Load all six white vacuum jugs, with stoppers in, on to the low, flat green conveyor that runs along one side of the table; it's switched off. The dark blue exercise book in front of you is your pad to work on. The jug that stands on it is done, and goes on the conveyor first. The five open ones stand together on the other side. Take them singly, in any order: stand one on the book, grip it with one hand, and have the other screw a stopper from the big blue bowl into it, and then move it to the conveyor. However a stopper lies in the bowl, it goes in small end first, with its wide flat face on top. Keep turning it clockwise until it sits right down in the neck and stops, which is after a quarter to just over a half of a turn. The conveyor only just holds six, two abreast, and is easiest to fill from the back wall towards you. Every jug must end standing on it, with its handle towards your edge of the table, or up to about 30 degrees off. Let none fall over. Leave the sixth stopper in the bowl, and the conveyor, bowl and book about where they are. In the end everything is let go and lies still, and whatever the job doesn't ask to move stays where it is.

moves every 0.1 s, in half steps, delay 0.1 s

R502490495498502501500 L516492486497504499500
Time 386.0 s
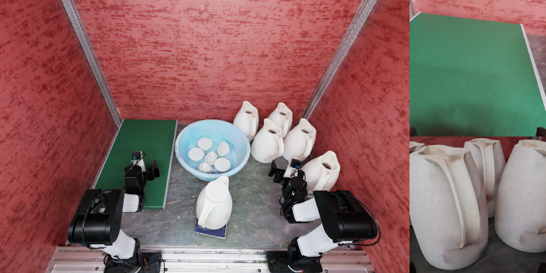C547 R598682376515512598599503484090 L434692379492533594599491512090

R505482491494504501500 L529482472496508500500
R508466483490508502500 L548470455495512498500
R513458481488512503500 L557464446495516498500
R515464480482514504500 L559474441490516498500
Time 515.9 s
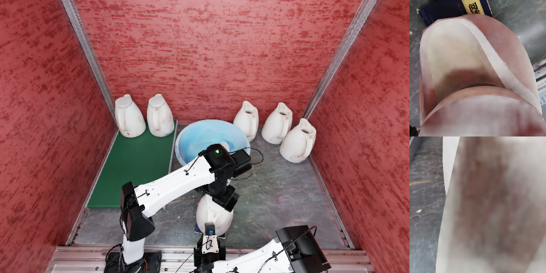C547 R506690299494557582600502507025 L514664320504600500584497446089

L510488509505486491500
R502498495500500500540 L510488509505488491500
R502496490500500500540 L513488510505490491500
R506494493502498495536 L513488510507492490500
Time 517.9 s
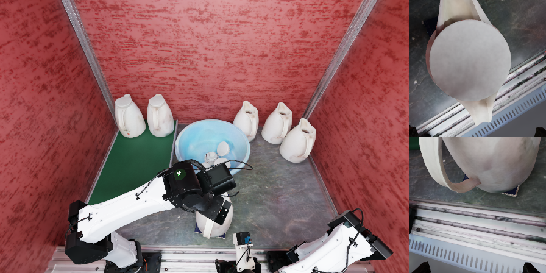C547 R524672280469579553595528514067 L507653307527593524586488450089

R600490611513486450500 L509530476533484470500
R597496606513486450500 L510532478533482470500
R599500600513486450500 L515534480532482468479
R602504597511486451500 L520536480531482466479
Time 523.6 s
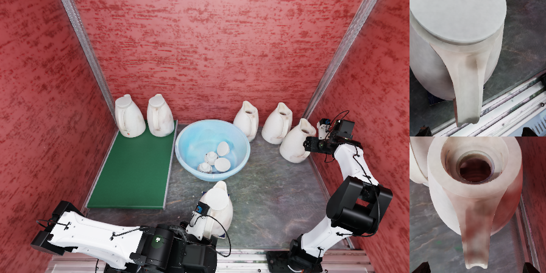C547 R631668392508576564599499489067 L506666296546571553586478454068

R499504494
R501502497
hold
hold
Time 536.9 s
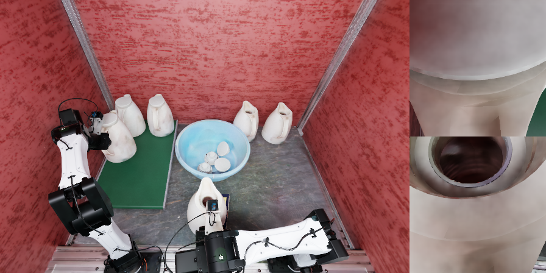C547 R508669299494579561600502507024 L398663381503580559600496499024

R497550523495504502490 L493530534521498508490
R494544516495502504490 L490520537522498510490
R494542507495500504490 L490516537521498508490
R495534502495500504490 L494510536521498508490
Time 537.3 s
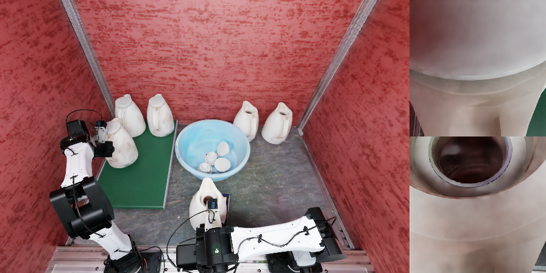C547 R508676303496579561600501506024 L398673382502579562600498500024

R495528502495500504490 L495508533518498507490
R496520502495500504490 L498502529516500506490
R498516501 L500500524513500505490
R500512500 L501500522510500502490
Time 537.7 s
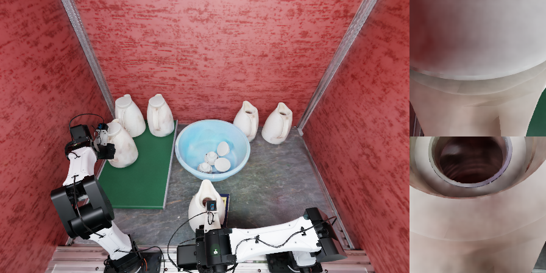C547 R508679303494579561600502506024 L397676384500576565600500500024

R503508501 L503500516507500501490
R507514482487502495540 L505498515
R512520464479502492540 L504496514
R511504456480502494536 L508520494494498496540
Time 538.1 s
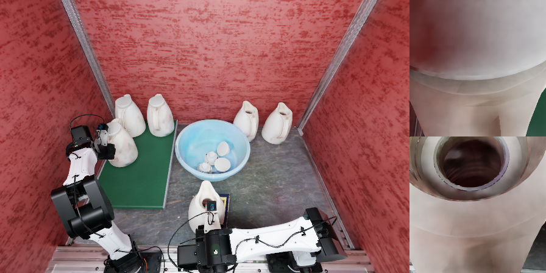C547 R508679303494579561600502507061 L397676385499575566600500500024

R511492451482504493507 L514546476482496493540
R510494454482504493500 L516552471479496492536
R512486458487504495500 L518552457474496490507
R514482463490504493500 L518544446473496488500
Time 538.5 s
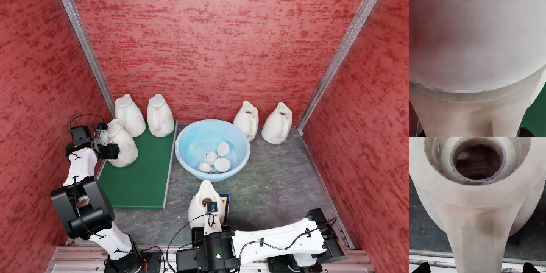C547 R507673300492579561600505507067 L397676384499575566600501501067

R512476464493504494500 L515518445478496490500
R510474467498504495500 L514498448484498494500
R513488470496504491500 L508478455491500495500
R515500469497504488500 L505466463498502496500
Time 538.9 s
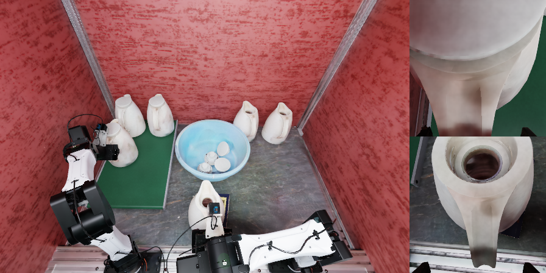C547 R507664296488578562599509507067 L397671380498575567600501502067

R512522464501500493500 L505468472499502498500
R507540457508496499500 L506468480501504497500
R507558456515492504500 L514478476496504495500
R506564460519492513500 L520488471490504493500
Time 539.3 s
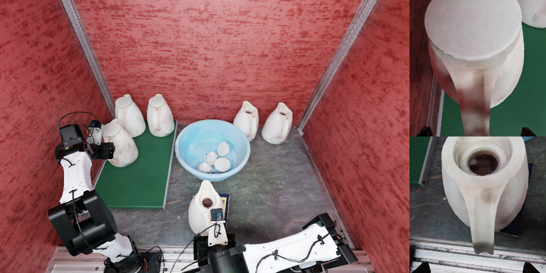C547 R508665290485572567599509513067 L397662378497569572600503501067

R503556472517494519500 L545492469484508489500
R496548482512494523500 L569490469481512487500
R492544488509496520500 L584490472480516485500
R493538490505498515500 L598502480479518483500
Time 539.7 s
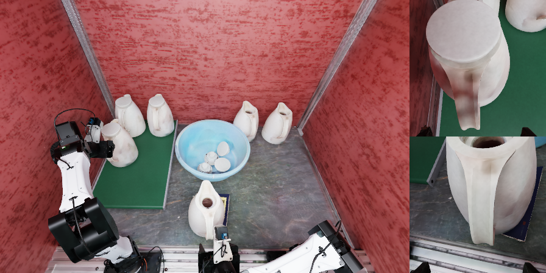C547 R509670287474562574597516521067 L403655375500569572600503497067

R495534489502498510500 L602514488476518480500
R499532487 L602524494475518478500
R502532490 L599532502475516478500
R505530491493502499500 L595540508475514478500
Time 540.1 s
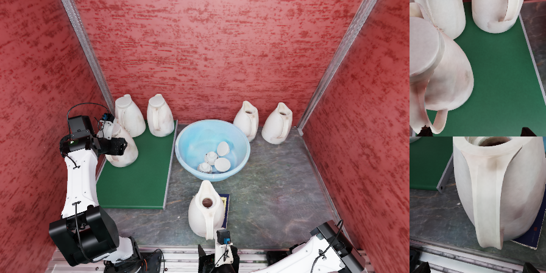C547 R508671287469556577595521523067 L418652376512571570599498485067

R508530492493502494500 L593544513473512479500
R508530492493502494500 L591550518473512479500
R509530491492502492500 L589554522473510479500
R509530491492502492500 L586558521471510480500
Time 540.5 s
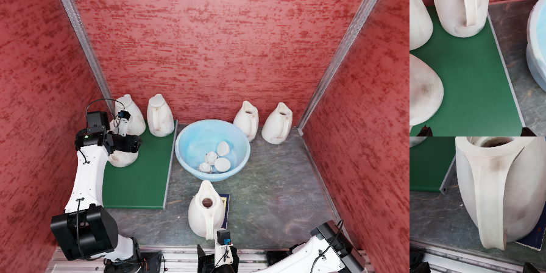C547 R507671287468556577595523523067 L433653380524572565596491475067

R509528491492500492500 L585556524475510483523
R508526492492500492500 L587552527476510485523
R504520494492500492500 L587552527477510484512
R502512495494500496500 L587550529478510486500
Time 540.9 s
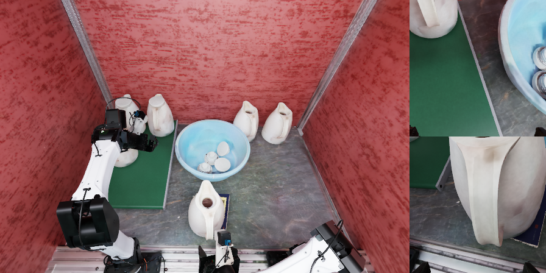C547 R508674286470558576595522522067 L447657384533573559593483468089

R501508497 L585552528478510486500
R500504500 L587552527479510487500
L587552527479510487500
L589552528478510490500
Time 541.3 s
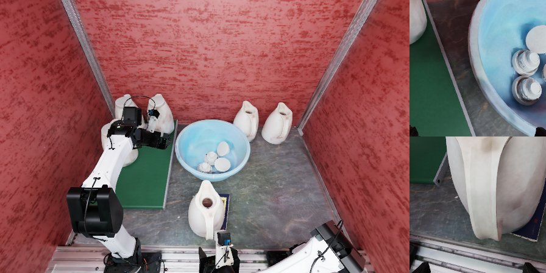C547 R509674286470560574595522521067 L460660388542573554589477461089

L587552527478510490500
L588554526478510490500
L588558525478510490500
L586560525478510490500
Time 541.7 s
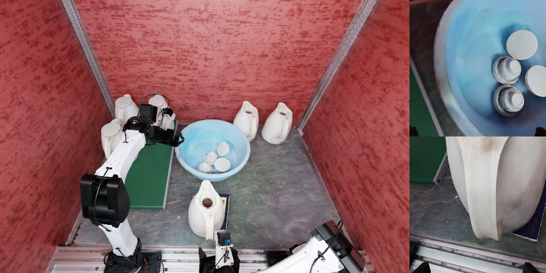C547 R509675286470560574595522521067 L474662394550572549585472455089

L583564524478510490500
L575564521479508492500
L565562517479506492500
L555560515480506494500
